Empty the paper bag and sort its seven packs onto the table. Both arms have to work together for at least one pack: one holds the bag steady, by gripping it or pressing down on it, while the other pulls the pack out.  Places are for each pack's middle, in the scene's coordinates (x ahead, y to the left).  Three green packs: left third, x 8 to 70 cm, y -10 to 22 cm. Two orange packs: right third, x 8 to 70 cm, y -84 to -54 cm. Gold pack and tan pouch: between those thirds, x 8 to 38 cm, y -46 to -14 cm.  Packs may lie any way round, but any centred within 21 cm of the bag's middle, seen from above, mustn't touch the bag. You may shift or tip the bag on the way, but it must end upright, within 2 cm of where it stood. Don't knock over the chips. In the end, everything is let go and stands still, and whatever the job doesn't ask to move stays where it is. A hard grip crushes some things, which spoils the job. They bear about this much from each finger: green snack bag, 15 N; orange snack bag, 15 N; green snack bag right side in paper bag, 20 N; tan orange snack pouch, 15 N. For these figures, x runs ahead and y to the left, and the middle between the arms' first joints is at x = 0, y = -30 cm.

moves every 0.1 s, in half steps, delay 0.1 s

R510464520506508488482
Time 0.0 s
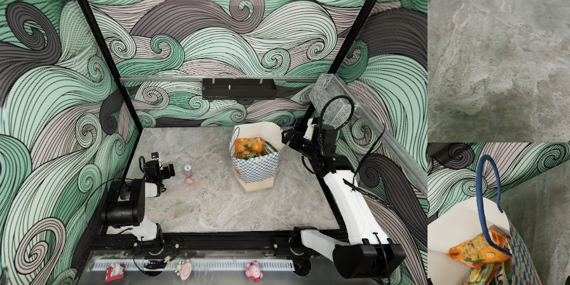C549 R586637379491548587588544484096 L428705383491556583599493516095

R521428542513516478482
R526418566517518473470
R529430573518520470479
R525462551513516478489
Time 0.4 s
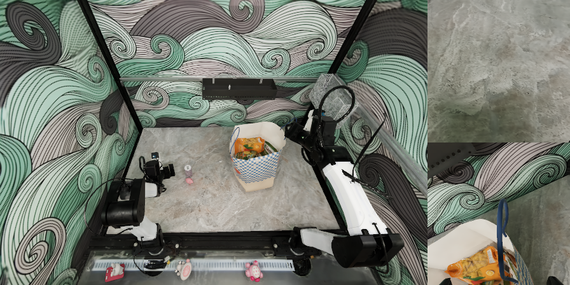C549 R587630386499545589591538482064 L428705383491556583599493516095

R518482549511512482481
R514486547514508485481
R512484551516506488490
R508482541513504491500
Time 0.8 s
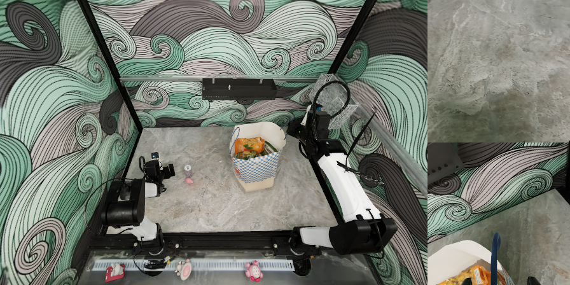C549 R590631393508544589592531477041 L428705383491556583599493516095

R506482535512502493494
R505480531514502495494
R505478531514502495500
R504476526512502496500
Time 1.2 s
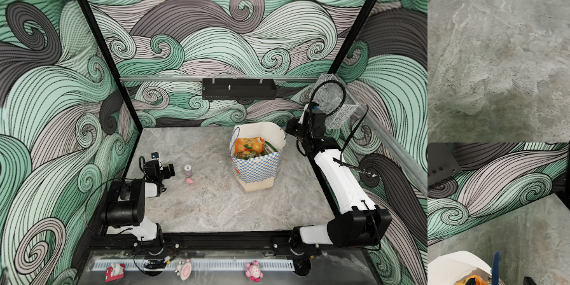C549 R590633397509543590593529476035 L428705383491556583599493516095

R505478524510502497495
R505478524510502497495
R506476525512502496500
R506474528512502496500
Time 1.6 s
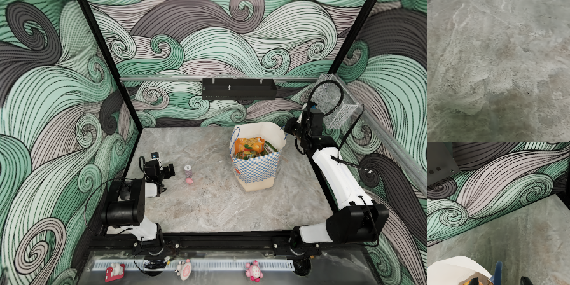C549 R590634399509544590593529476031 L428705383491556583599493516095

R505474524512500496500
R506470518512500496500
R505468514513500498500
R505468511512502499500
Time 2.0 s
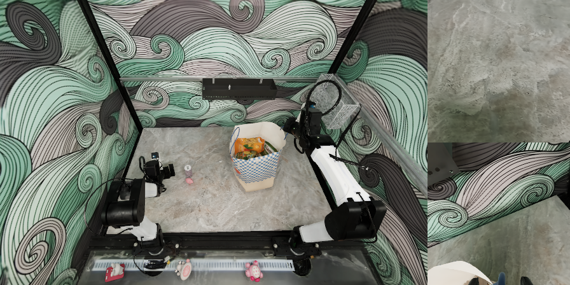C549 R590635401509543590593528477031 L428705383491556583599493516095

R505470511512502499500
R504470509510502497500
R504474509509502499500
R505484506506502498500
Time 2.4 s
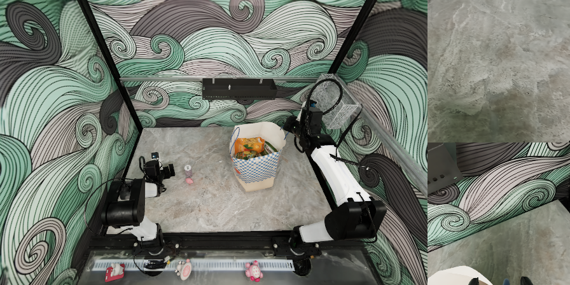C549 R590632402509541591593529478031 L428705383491556583599493516095

R505494504
R503502500
R503504500
R502506499
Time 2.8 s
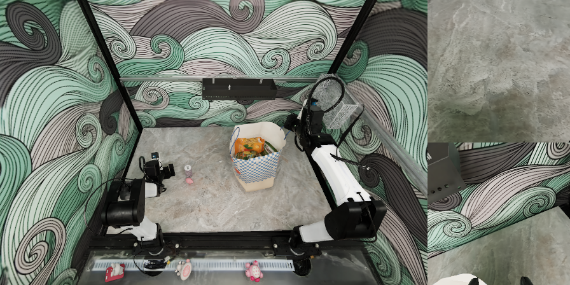C549 R591630403510538592593529478031 L428705383491556583599493516095

R502506499
R502504499
R502504499
R499504498
R499504498
R499504498
R499504498
R499504498
R499504498
R499504498
R499504498
hold
R499504498
R499504498
R499504498498498501469
R499504498500500500469
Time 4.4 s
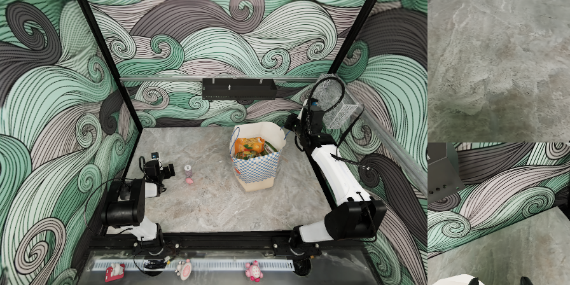C549 R591631403511538592593529477021 L428705383491556583599493516095

R497504500500498500488
R494502499
R494500499
R494502499
R494500499
R494500499
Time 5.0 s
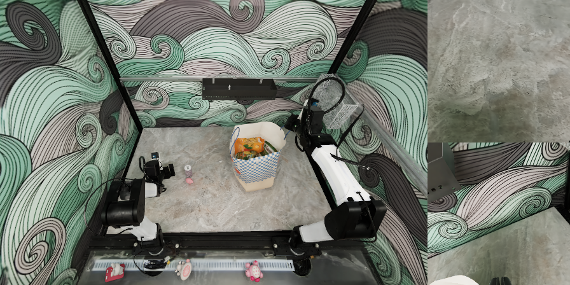C549 R592631403512538592593528476003 L428705383491556583599493516095

R494500499
R494500499
R494500499
R494500499
R494500499
R494500499
R494500499
R496500501
R496500501
R497500500
hold
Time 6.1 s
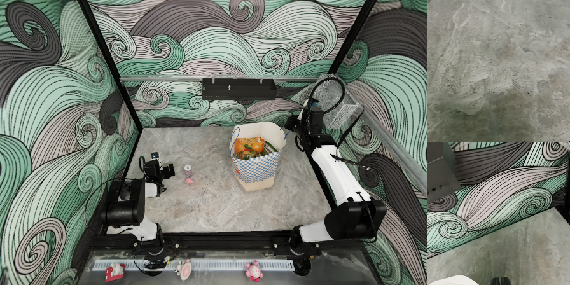C549 R592631403511538592593528477003 L428705383491556583599493516095

hold
R506502498
R506500498498506501497
R506500498498506501497
R506500498498506501497
R509500499498506501497
R509500499498506501497
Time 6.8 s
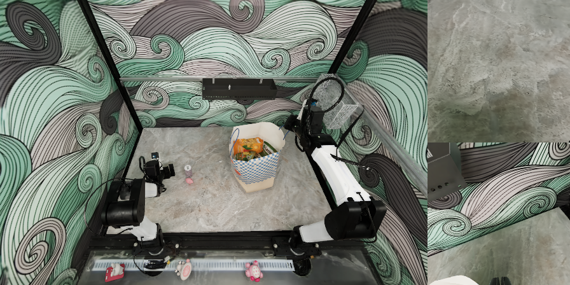C549 R591631403509538592594528479003 L428705383491556583599493516095

R506500498
hold
R494472495508498497497
R484442492515494494497
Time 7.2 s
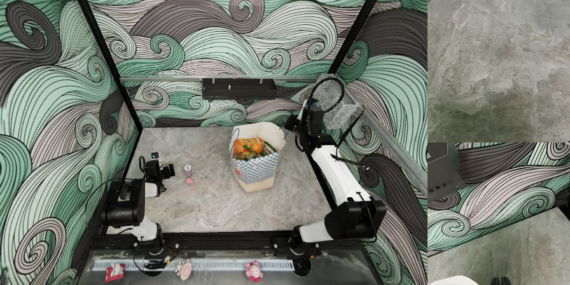C549 R591631403510538592594528478003 L428705383491556583599493516095

R481436491517492493497
R476408488525490490497
R468380486534484485497
R468376486537484486497
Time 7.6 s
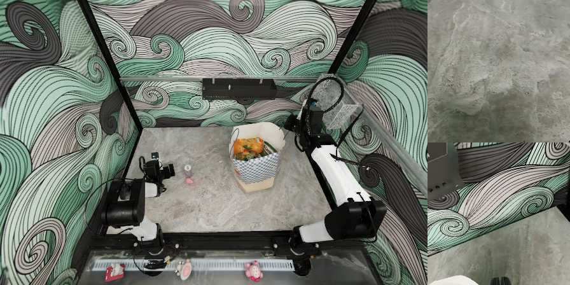C549 R591631403511539592594527477003 L428705383491556583599493516095

R459352485545480480497
R465354486544480483497
R469358485544482483497
R468336484552480479497
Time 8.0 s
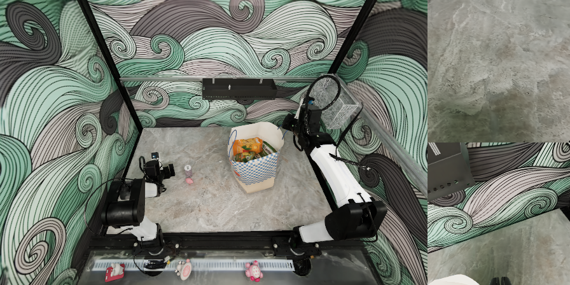C549 R587629402509538592595524481004 L428705383491556583599493516095

R474338484551482482497
R475340483551482482497
R484346485549486486497
R487348485551488488497
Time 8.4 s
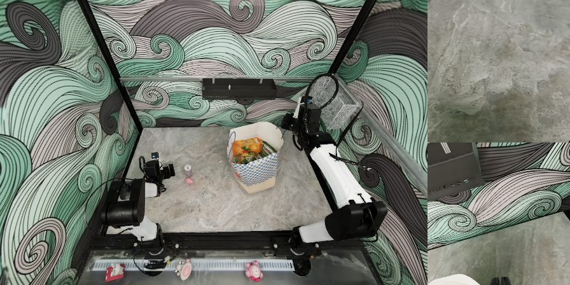C549 R585627402506538592596522484004 L428705383491556583599493516095

R487348485551488488497
R489348485551490488497
R492354486550492491497
R497362492549496496497
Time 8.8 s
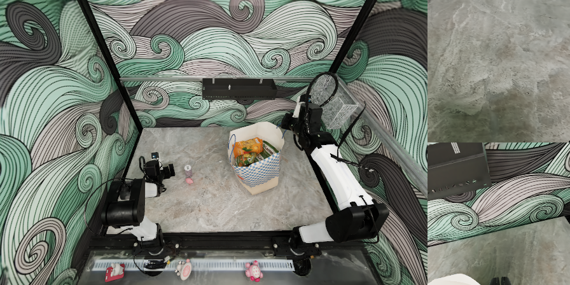C549 R584624400504536593598516490004 L428705383491556583599493516095

R484356499554494495497 L502464489508512507500
R468350504556488492497 L501428477515522517500
R456354507555486487497 L510404466521532522500
R450356507555484484497 L521402460522538526500
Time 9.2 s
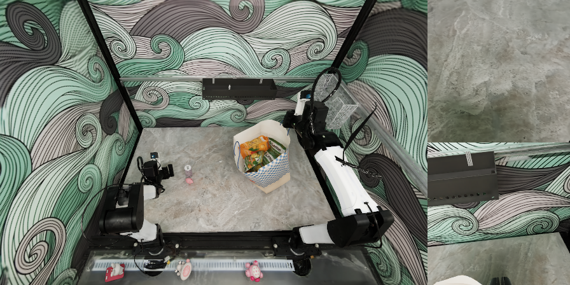C549 R582617398502530595600506496004 L428699381492551585599496512095

R463370510553488491497 L528444467513534521500
R465378513552488487497 L531476468507536522500
R462382516553488481497 L530490470508538524500
R453384520553486474497 L532482466514542527500
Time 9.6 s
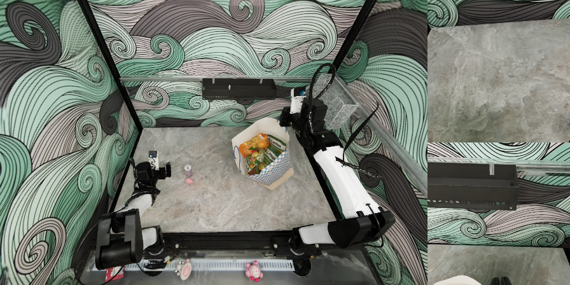C549 R575612397495527596600496506004 L430687377499541591600507498095

R448384523555486470497 L536466468521544529500
R448394531555486470497 L542456469527546530500
R446408537551486468497 L546452469528548532500
R446426544547486466497 L548454467528548532500
